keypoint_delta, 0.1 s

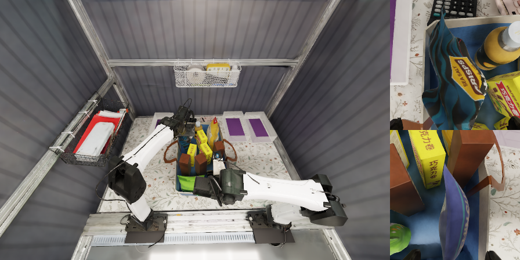R 108 579 219, 10 75 65, 98 -17 5, 53. L -72 587 474, 3 81 58, 100 -2 -3, 88. Camera 797, -1 77 63, 100 1 0

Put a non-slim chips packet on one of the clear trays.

R500513507491500499500500502 L499513510505500501496500501
